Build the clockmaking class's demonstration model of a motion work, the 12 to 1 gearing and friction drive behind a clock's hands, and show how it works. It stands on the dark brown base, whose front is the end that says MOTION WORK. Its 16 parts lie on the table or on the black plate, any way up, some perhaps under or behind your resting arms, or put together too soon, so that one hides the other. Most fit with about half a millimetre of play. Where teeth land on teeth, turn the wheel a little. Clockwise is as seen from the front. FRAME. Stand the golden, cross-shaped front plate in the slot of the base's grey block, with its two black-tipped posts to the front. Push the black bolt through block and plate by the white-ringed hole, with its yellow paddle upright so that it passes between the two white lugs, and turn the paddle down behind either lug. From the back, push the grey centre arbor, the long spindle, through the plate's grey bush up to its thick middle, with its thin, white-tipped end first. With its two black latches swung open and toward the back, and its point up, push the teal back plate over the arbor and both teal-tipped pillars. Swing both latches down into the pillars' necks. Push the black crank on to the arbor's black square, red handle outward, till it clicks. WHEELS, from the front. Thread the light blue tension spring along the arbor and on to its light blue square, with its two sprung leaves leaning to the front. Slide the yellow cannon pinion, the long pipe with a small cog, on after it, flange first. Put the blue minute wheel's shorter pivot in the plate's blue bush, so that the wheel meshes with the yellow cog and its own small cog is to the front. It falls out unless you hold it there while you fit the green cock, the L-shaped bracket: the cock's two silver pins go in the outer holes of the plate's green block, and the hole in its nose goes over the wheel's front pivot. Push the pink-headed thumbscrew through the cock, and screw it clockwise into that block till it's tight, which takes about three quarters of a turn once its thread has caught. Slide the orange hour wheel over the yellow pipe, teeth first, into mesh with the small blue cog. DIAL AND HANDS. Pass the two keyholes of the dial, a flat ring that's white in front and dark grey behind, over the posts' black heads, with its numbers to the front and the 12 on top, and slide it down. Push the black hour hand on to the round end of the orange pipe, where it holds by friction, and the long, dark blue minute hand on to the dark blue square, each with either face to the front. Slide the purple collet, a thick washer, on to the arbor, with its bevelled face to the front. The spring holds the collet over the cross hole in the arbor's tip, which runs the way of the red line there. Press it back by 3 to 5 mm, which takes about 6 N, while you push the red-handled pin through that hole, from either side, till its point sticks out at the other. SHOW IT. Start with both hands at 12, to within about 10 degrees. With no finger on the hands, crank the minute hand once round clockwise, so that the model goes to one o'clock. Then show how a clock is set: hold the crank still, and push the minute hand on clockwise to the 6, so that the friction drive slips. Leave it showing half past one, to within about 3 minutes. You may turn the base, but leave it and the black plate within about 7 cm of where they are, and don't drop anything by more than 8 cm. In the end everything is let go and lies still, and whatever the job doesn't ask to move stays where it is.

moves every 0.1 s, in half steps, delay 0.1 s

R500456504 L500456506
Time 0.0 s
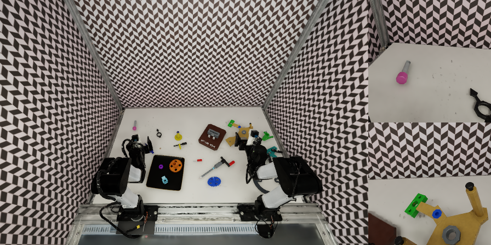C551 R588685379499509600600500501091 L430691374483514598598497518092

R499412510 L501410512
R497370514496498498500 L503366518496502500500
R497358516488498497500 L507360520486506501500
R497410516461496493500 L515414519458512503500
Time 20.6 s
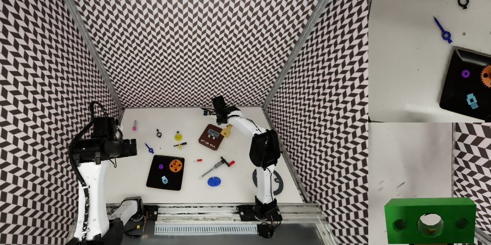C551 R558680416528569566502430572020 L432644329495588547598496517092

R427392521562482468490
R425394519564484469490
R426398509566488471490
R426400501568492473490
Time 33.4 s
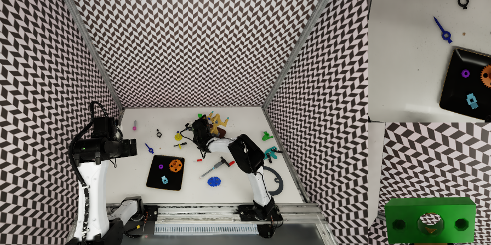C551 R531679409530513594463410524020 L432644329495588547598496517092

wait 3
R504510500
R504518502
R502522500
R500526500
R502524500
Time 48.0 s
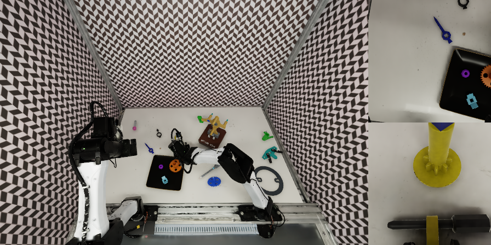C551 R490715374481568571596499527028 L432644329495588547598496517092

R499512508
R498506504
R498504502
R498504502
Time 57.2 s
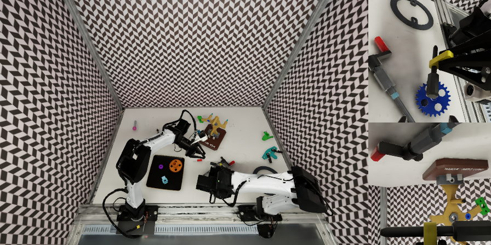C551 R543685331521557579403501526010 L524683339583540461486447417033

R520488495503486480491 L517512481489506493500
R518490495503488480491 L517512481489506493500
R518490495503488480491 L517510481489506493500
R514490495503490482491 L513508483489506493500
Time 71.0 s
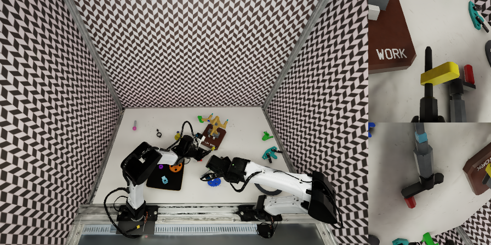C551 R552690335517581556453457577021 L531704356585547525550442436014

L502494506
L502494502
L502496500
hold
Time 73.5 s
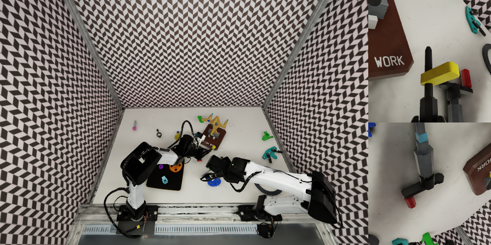C551 R552690335517581556452457577021 L532702357586545525549442435014

L498508500
L500506500
L500506500
L500504500
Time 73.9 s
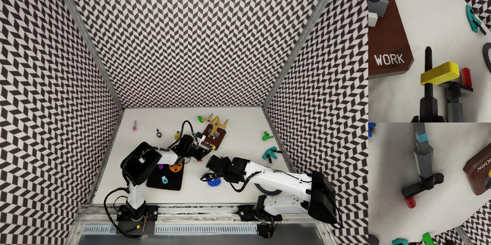C551 R552690335517581556452457577021 L532702356586545525549442435014

L500506500
L500502500
hold
hold
hold
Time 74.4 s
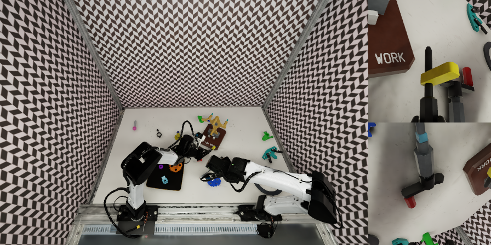C551 R552690335517581556452457577021 L532703356586546524549442435014

R502502498
R506504494498500496500
R508506493
R506506494
R504504494
R504504494
R504504494
R504504496
R504504496
R504504496
R502504498
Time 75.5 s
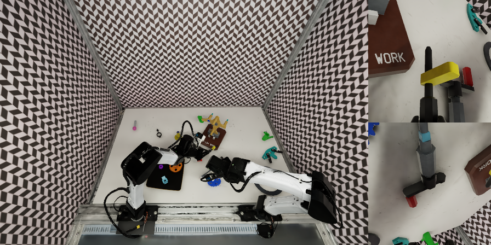C551 R552690334517581556452458577021 L532703356586546524549442435014

R502504498
R502504500
R502504500
hold
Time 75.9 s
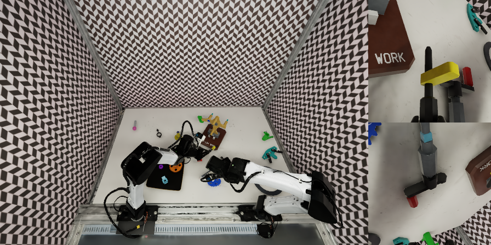C551 R552690334518581556452458577021 L532703356586546524549442435014

hold
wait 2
R496506506499510512500 L487502513500484498490
R493514513498520526500 L474506526500468496490
R491520519497528536500 L472514536497456490490
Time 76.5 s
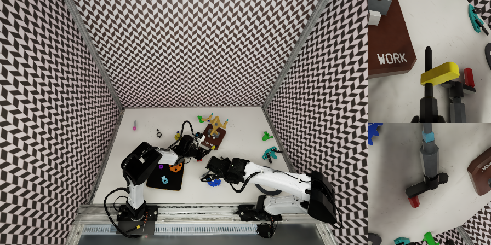C551 R553691334518582555454457578021 L531703358584546529552442437014

R483522521495532546500 L477524540497448488490
R476518524498534552500 L487524549499446482490
R470514526498534556500 L496528550499446480490
R468508528500534558500 L508520560499456482490
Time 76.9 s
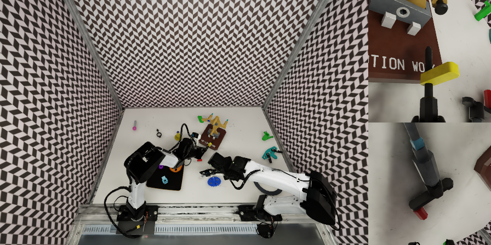C551 R553696337514585551473454584021 L530707363578543545562439450014

R468504530500532558500 L517506571501466484490
R466498532502532560500 L518488559503478486490
R466496534502532560500 L507488538503486490490
R466492536502532562500 L497492512502492494490
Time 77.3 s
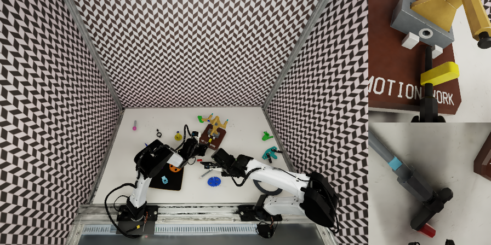C551 R553699340504587549500451587021 L533710371573540555565436459014

R467488538504530562500 L496498506502494496490
R467482542506530562500 L498498502
R467478544507530564500 L498498504
R467474546509528564500
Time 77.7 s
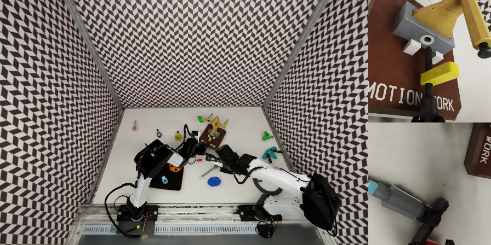C551 R553701344494587549526454585021 L533709372573538557565435460014

R469470548509528564500 L498502500
R469466550510526563500 L498504498
R472462552511526565500 L498504496
R474458554513524565500 L498506496
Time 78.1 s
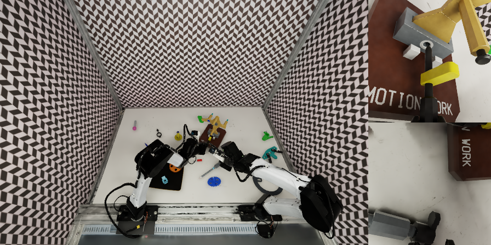C551 R553701350481583552553464577021 L533708373572537558565435461014

R476456556513524567500 L498508496
R478452558515522567500 L496508496
R480450560517522567500 L498506496
R484448561517520567500 L498504498
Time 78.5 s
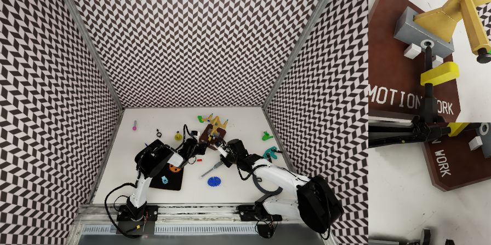C551 R554701356470576558572478566021 L533709373572537558565435461014

R488450563519518567500
R493456565519516567500
R497462564519512567500
R502476562517508565500
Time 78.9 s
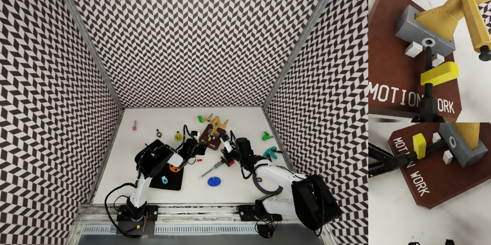C551 R557701362462567564583495555021 L533709373572537558565435461014

R504480558518504561500
R500480550520500553500
R495472538523496544500
R494464532525494538500
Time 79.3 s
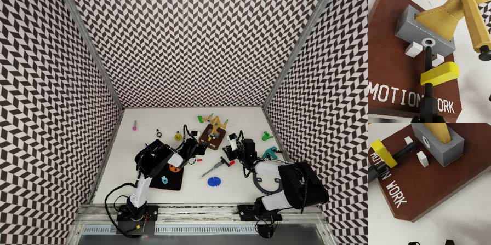C551 R561708368452557567587518546021 L533709373572537558565435461014

R496462526524494532500
R498464524524494526500
R497468520522494523500
R499470518519494519500
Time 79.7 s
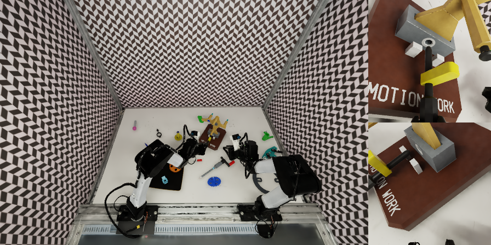C551 R562709370447549569585526546021 L533709373572537558565435461014

R501472516519494519500
R501474516517494517500
R501474514517494515500
R497468512517494511500
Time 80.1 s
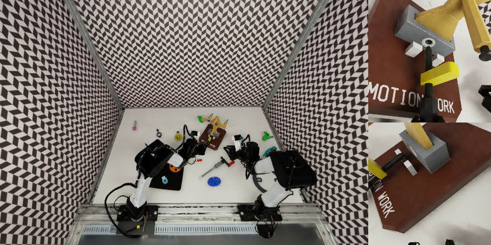C551 R563711370446546570584531545021 L533709373572537558565435461014

R495466510517492509500
R493468511517492507500
R495470510514494505500
R495472508514494505500
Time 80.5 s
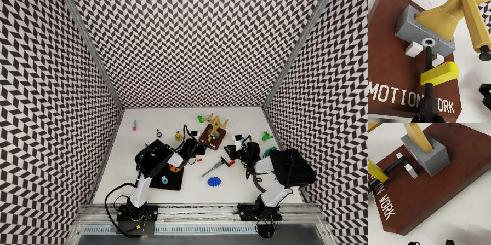C551 R563710371444543571583532546021 L533709373572537558565435461014

R497476508512496505500
R496482506508496503500
R498492502
hold
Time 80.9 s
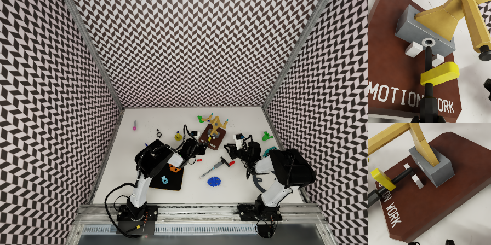C551 R563707372441538572581531550021 L533709373572537558565435461014

hold
hold
hold
L502504502496502502490
L504508504492504503490
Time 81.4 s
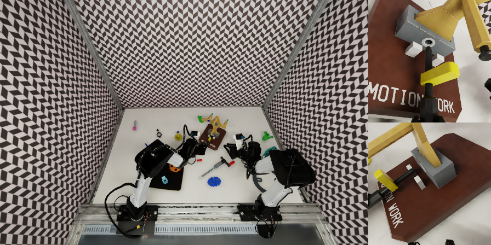C551 R563706372441538571581531550021 L532709372572538558565435461014

L509504507494504502490
L513492515
L511488519
L507488516
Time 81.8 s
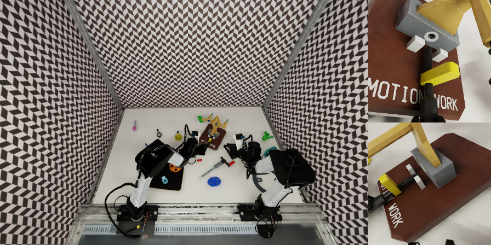C551 R563706372441538571581531550021 L533710373572540556566435462014

L503492512
L503492510
L503490512
L503490512
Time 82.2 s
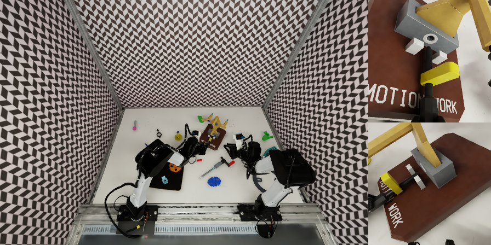C551 R563706372441538571581531550021 L533710373572541556566435462014

L503490510
L502494506
hold
hold
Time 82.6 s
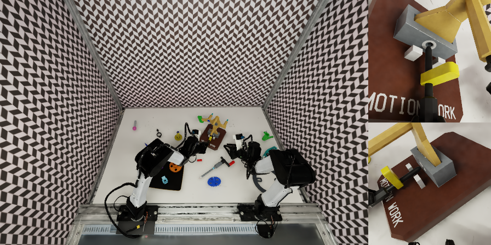C551 R563707372441538571581531550021 L534709374573540556565435462014

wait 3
L502500504
L505500508
L507498512
L509498513
L505498510
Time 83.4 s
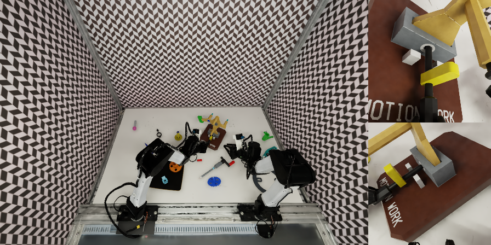C551 R563707372441538571581531550021 L535709376573540556565435462014

L502500506
hold
hold
hold
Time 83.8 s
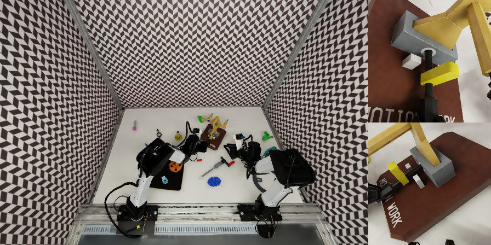C551 R563707372441538571581531550021 L535709376573540556565435462014

L507500512
L514500523
L516500525
L511500517
L507500512
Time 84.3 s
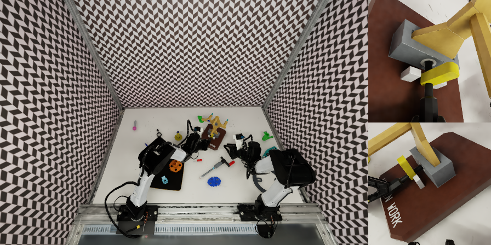C551 R563707372441538571581531550021 L537709380573540556565435462014

L507500510
L507498512
L507498512
L505492512
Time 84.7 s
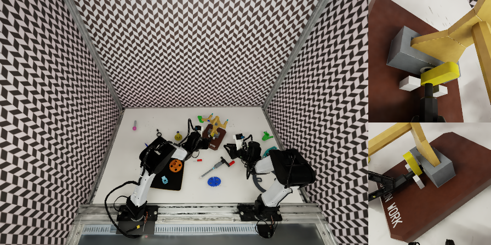C551 R563707372441538571581531550021 L539709382573540556565435462014

L505488512504498498490
L503484514506498496490
L501478516508496495490
L503478516508496495490
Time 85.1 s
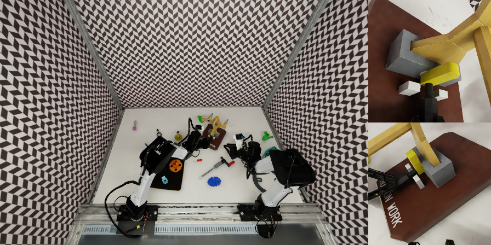C551 R563707372441538571581531550021 L539709382573540555565435462014

L503480516508496495490
L503484510506498496490
L502488506504498496490
L502494504502500498490
L502498500
L502498500500500498490
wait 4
L504500498509500513490
L506500496518500529490
L506498498525500540490
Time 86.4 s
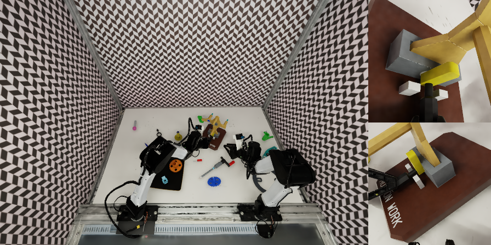C551 R563707372441538571581531550021 L539709382572541556567437460014

L502498500530496550490
L502498500530496554490
L502498500532496556490
L500498500532498556490
